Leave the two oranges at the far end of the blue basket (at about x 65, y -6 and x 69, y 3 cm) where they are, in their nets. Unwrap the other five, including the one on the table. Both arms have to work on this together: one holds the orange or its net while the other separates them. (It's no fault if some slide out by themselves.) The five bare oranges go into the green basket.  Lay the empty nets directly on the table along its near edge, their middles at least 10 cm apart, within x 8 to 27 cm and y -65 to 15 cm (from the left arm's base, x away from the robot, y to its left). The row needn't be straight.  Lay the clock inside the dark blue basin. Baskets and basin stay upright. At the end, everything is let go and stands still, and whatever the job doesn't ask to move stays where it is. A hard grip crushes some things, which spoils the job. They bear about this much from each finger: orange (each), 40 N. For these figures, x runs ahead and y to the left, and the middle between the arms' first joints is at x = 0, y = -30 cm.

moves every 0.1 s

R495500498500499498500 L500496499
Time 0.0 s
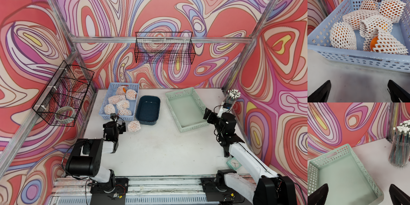C551 R594670376509532594596524483091 L436704375481546587598511516091

R489500496500498497500 L500493498
R481499491499497494500 L500484497
R474497488500496491500 L500474496
R466495483500495487500 L502465494
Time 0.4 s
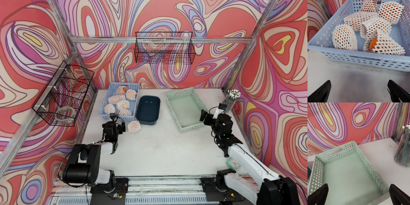C551 R586670374504532595598519489091 L436700374481546587598511516091

R461496479500494484500 L504460494
R456497476500494481500 L511467493496503503500
R456497475501495479500 L517477491491505505500
R456497475502496477500 L520491490481512512500
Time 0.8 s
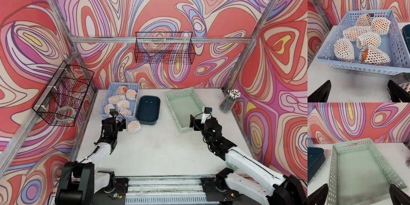C551 R567670366495532595600503505091 L440688373485545588599512510091

R457496475503497476500 L520498489474518519500
R453493476505497475500 L524500488469525525500
R449488476507496476500 L531504485467531527500
R442482475511495476500 L537510482464536528500
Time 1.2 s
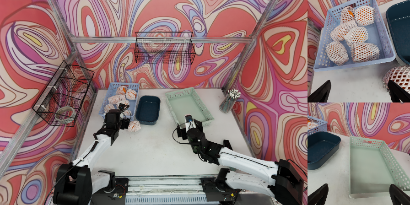C551 R546672356489532594596478519091 L449684373492562578593533483091

R439481474512495476500 L538517479463538528500
R437481474514495477500 L536516478464539527500
R437478475515495480500 L535513477467540526500
R444477478515496484500 L530510478471537522500
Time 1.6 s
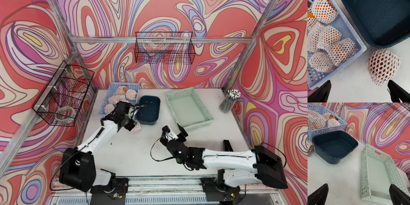C551 R523672345483526595582451529091 L462686371500583556568541440091

R449477481514497486500 L526508478473534519500
R461479486512498490500 L519507480478527515495
R468481489510499493500 L514505482482522512495
R478483492508500496500 L510504484486517509500
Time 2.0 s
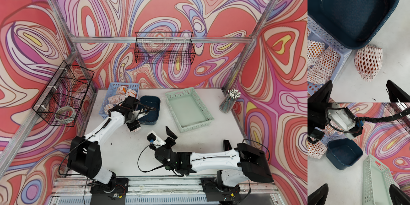C551 R509670340479520596573438529091 L469688368500592540543536417087

R481485494507500497500 L508502487488514507500
R488486496506501499500 L505501490491510505500
R493488499504502501500 L503500492494506503500
R496488500503502502500 L501500493495504501500
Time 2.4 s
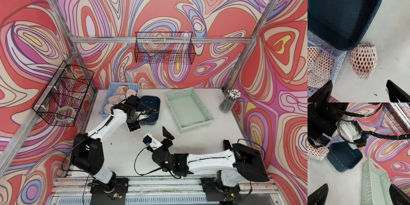C551 R506669339478518596570434528091 L470688366498594534534532412087

R497488500502502503500 L501499494496502501500
R497489500502502503500 L502499496497502500500
R497489500502502503500 L502499497
R497489500502502503500 L502499497
R497489500502502503500 L502499497
R497489500502502503500 L502499497
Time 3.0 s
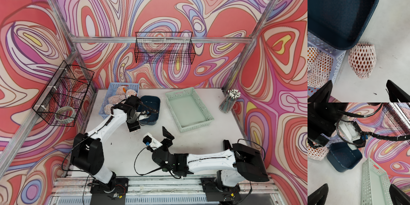C551 R506668339478517596570434527091 L470688366498594533534532411087

R497489500502502504500 L502499497
R497492500502502503500 L502499498
R498496499 L501499498
L501500498
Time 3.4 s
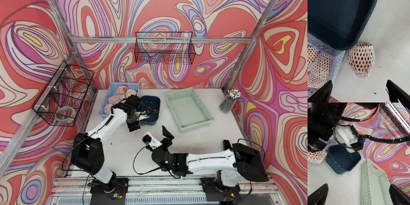C551 R506666339479515597572435526091 L470688365499595532533530411087

R499499499
R499498499
R499498500
hold
R499499500
R499499500
R499499500
R499499500
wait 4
L500505501
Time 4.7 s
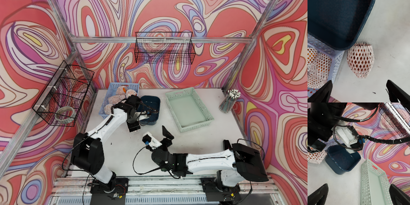C551 R506666339480515597572435525091 L470688365499595531533530410087

L501511503500501502500
L501525506499502503500
L501538509499502505500
L499533507499502505500
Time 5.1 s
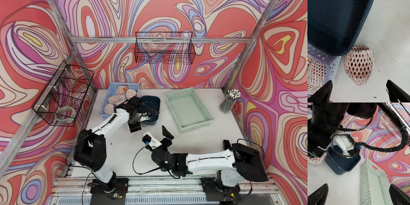C551 R506666339480515597572435525091 L472695366498596528530527409087

L498531508501501504500
L497525511503500502500
L496525511503500502500
L495525510
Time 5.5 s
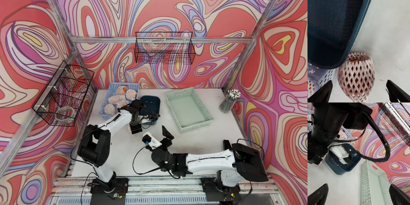C551 R506666339480515597572435525091 L473702368497596528528527408087

L494522509
L494518508503499501500
L493516507
L492514506
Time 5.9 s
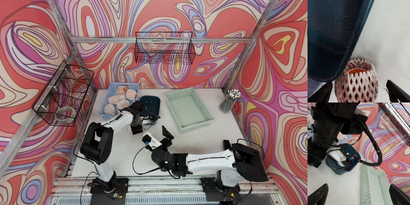C551 R506666339480515597572435525091 L473707370498596529527528408087

L492513505
L492513504
L492513503
L492514503
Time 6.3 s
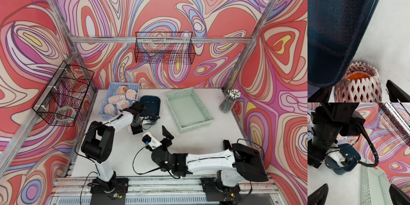C551 R506666339480515597572435525091 L473709371498596530528529408087

L492511502
L492509501
L492507500
L492506500
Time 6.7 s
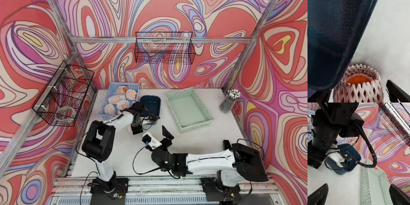C551 R506666339480515597572435525091 L473710371498595530528529408087

L492506499
L492506499
L492506499
L492506499
L492506499
L493505500
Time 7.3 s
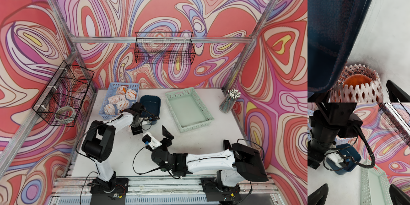C551 R506666339480515597572435525091 L472711371497596529528529409087

L495502501
L497501501
L498501500
L498501500
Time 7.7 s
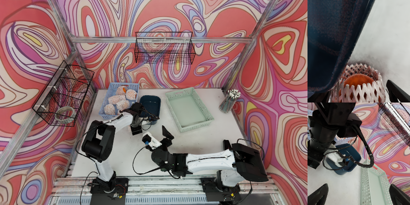C551 R506666339480515597572435525091 L471711371497595530529530409087

L498501500
L498501499
L498501499
L498501499
L498501500
L498501500
L498501500
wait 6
L500500500499499500500
L500500500499498500500
L501500501500495500500
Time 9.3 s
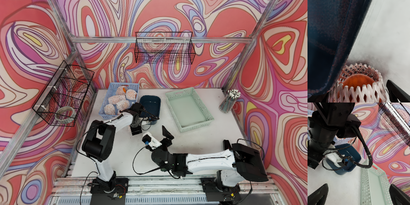C551 R506666339480515597572435525091 L471712371496595529529529409087

L501498502500492500500
L501497503500489500500
L503496504500487500500
L503494504501488500500
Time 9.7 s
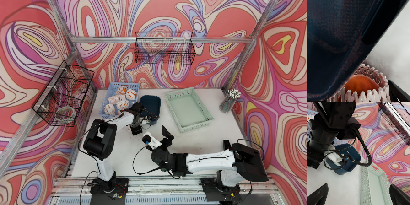C551 R505666339480515597572435525091 L470713372492596528537529412087

L504493503501489499500
L504493501501492499500
L504494502500493499500
L504494502500495500500
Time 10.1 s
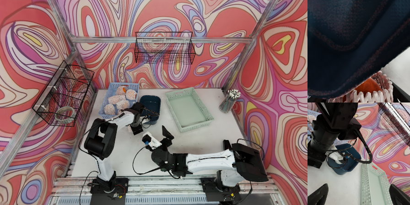C551 R505666339480515597572435525091 L470713372490596528544529415087

L505494502500497500500
L505494501
L505494501
L505494501
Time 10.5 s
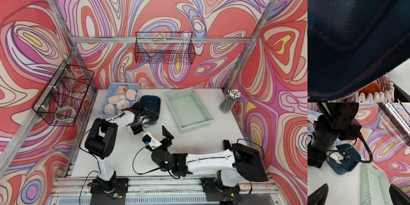C551 R505666339480515597572435525091 L470713372489596527545529416087

L505494501
L504495501
L502497500
L501498500
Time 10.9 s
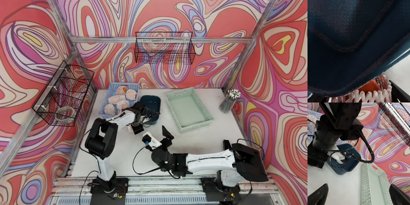C551 R505666339480515597572435525091 L470712373490596528545529416087

L501498500
L501498501
L501498501
L501498501
L501498501
L501498501
L501498501
hold
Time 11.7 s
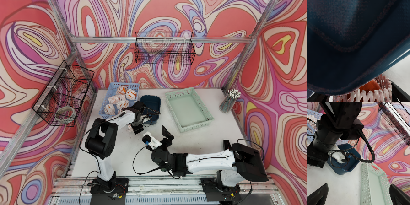C551 R505666339480515597572435525091 L471712373490595528546529416087

hold
hold
L501500499500500500494
L501500499500500500494
L501500499500500500488
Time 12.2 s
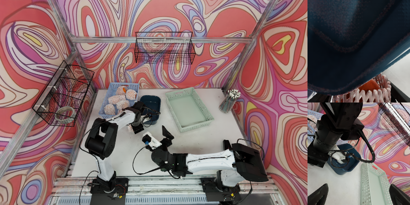C551 R505666339480515597572435525091 L471712373490596528546529416079

L500500500500500500488
L500500500500500500488
L499500501501500500488
L500500500501500500488
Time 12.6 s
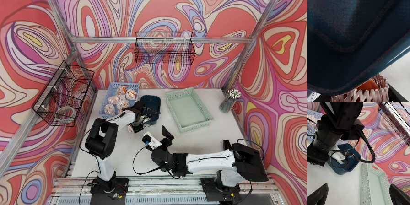C551 R505666339480515597572435525091 L471712373489596528545529416070

L500500500501500500488
L500500500501500500494
L499500500501500500494
L499500501501500500494
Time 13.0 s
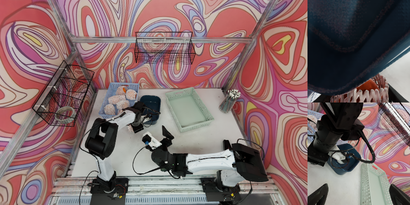C551 R505666339480515597572435525091 L471712373489596528545529416070

L499500500501500500504
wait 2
R503498504500500497500 L498496498500500501490
R506496508500500494500 L498492495499500502490
R513493515499500489500 L495480488497500505490
R518489521499500486500 L494468482496500508490
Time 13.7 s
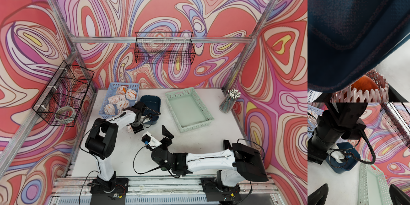C551 R507666341481516597567430525091 L470711371487596525544528415070

R519486521499500487500 L498455482497500507490
R515486516499500489500 L503446483499499506490
R508492508499498493500 L507450488497490501490
R504496504499498495500 L507460489493481498490
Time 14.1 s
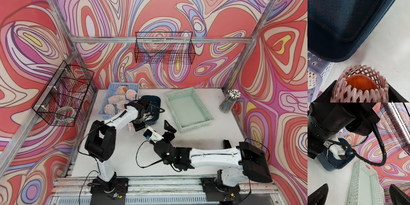C551 R510664345483518597560424525091 L474697369483596524546529416070

R504497502 L509470491487472494490
R505496502 L513481489482467490490
R505495502 L519486488478463485490
R505495502 L523484486477461481490
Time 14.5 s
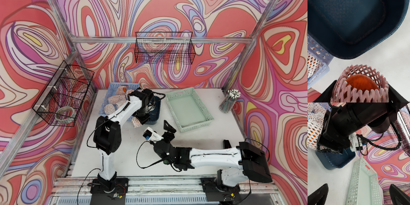C551 R510664345483519597558423525091 L481690372489599510571515431070

R505495503 L525480488480459476490
R505495503 L527478488482458472490
R505495503 L531477488481458470490
R505495503 L536475493481458468490
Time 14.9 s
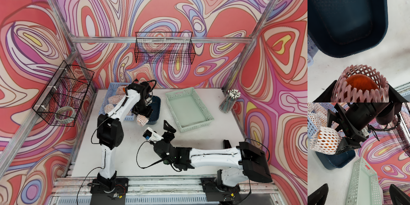C551 R510664345483519597558423526091 L488683372513599498592487464070

R505495503 L540475498482460467490
R504495502 L542474500484462467490
R503498500 L541473504488466468490
L540471507493469469490
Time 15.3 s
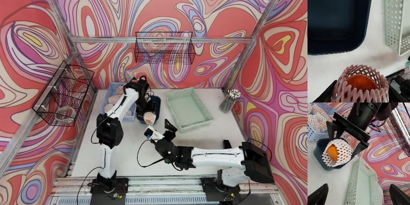C551 R511662346483519597560424525091 L499680373539592494592461502070

R501502500 L534469506497474473490
L530463507501479477490
L525463508502485480490
L521468506501490483490
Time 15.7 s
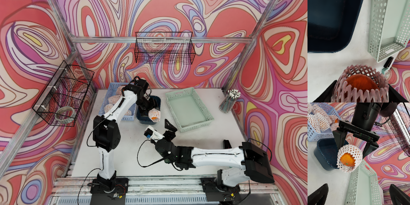C551 R511662346483519597559424526091 L505675375554584503582447523070

L515476501500495487490
L511481498500498490490
L508483496501500492490
L507484496502501493490
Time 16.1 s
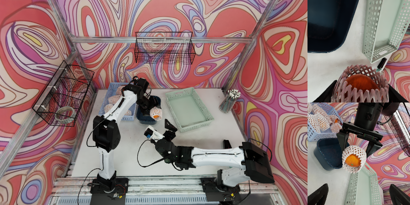C551 R511662346483519597559424526091 L506674376557582504578444528070

L506484495502501494490
L506484495503502494490
L506484495503502494490
L505483496503502494490
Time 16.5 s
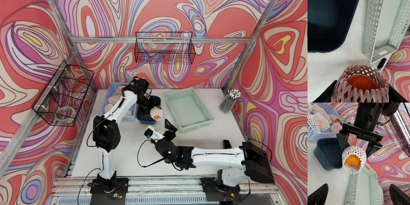C551 R511663346483519597559424526091 L507675376557582504578445528070

L505483496503502494490
L505483496503502494490
L505483496503502494490
L505483496503502494490
L505483496503502494490
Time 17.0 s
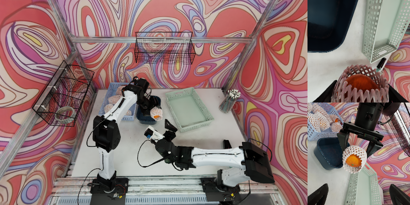C551 R511663346483519597559423526091 L507674376558582504578444528070

L504484496503502494490
L503487497502501496490
L502493499
hold
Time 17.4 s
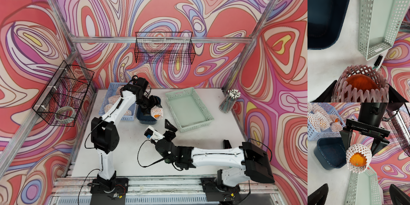C551 R511663346483519597559423526091 L508670375561579505576440526070

hold
hold
R500500500501500498500 L501500501499500498490
R499500500501499495500 L501500501497499496490
R499500500502498490500 L500501502493498492490
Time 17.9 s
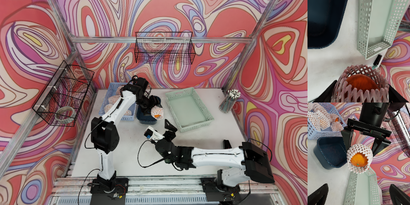C551 R511663346483519597556422526091 L508670375562578504575439527070

R499499500503498487500 L500502503490497489490
R499499500503498488500 L499504504488496487490
R499499500502498490500 L498507505487496487490
R499499500502499493500 L499508504489497490490
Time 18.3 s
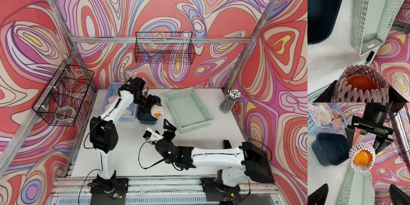C551 R511663346483519597547415525091 L508668375571570500566433534070

R499499500501500496500 L501509503490498492490
L501511503492498495490
L500513503493499497490
L499514504495499499490
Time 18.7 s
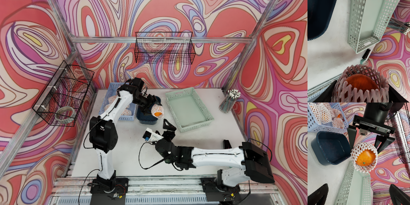C551 R511663346483519597544414525091 L509667374575566499562431537070

L498513505495499500490
L498514505496499500490
L498514504496499500490
L498514504496499500490
L498514504495499500490
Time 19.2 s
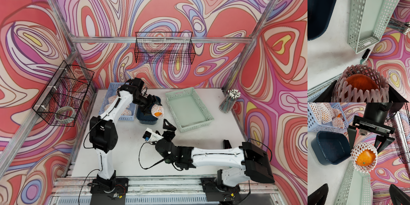C551 R511663346483519597544414525091 L509667375575566499562431537070

L498513504496499500490
L498513504496499500490
L498513504496499500490
L497513504496499500490
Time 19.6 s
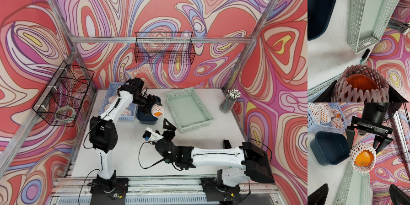C551 R511662346483519597545414524091 L509667375575566499562431537070

L497513504496499500490
L498512504496499501490
L499511503496500501490
L499510503497500500490
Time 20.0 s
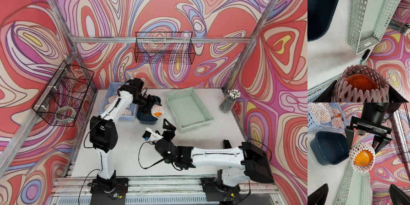C551 R511663346484519597544414524091 L509668375575566498562431539070

L499509503497500500490
L499507502
L499507502
L499507503
L499507503
L499507502
L498507503
L498507503
L499507502
R499501506500499501500 L499507502
R499502512 L499507502
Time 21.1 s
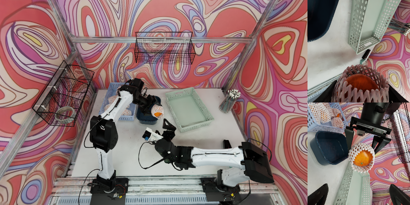C551 R511663347484519597544414524091 L509669375575566498561431539070

R497504525498497502500 L499507502
R494506536497496503500 L499507502
R492504530497495504500 L499507502
R488503528498494504500 L498505502
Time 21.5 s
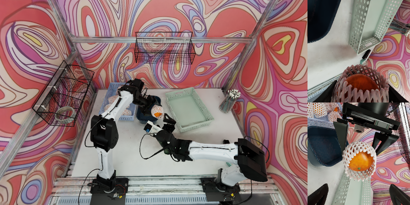C551 R513666357486522597544414526091 L509670375575566497561432540070

R486501524499493504500 L499502501
R485501524500494504500
R488501522500495504500
R488500518500495504500
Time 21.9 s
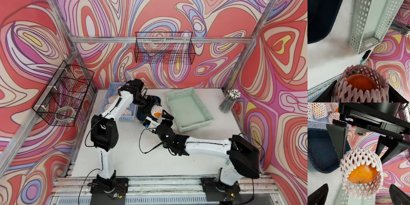C551 R511668365483523596544415528091 L508671376575566497561432540070

R489498515501496504500
R490497513501496504500
R492497511501497503500
R493497508501497503500
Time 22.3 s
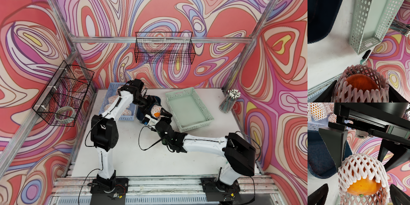C551 R509669368482523596544415529091 L508671376575566497561432541070

R493497508501497503500
R494497509501497503500
R494498510501497503500
R495498508501498503500
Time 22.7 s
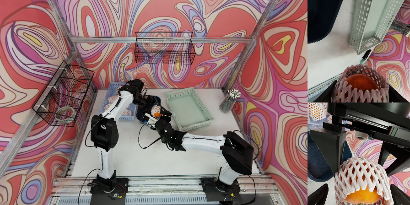C551 R508669371482523596544415529091 L508671375575566496562432540070

R495497504501497503500
R495496502501497503500
R496496501501498503500
R496496502501498503500
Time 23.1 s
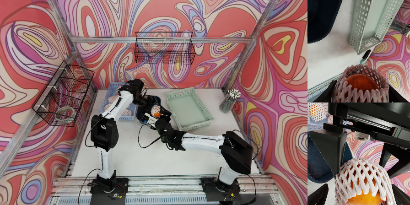C551 R508669371481523596544415529091 L508670376575566496562432540070

R496496502501498503500
R497496502501498503500
R497496501501498503500
R497496501501498503500
R497497501501498503500
R497497501501498503500
R497497501500498503500
R497497501500498502500
R497497501
R497497501
